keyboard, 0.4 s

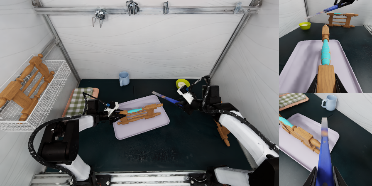R 225 584 416, -60 58 54, 64 -6 77, 27. L -99 671 395, 94 22 25, 26 -1 -97, 26. Camera 795, 0 77 64, 100 0 0

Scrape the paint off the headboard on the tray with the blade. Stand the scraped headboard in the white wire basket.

R> a13 r7 w3 k2 q16 l1 x7 L> x6
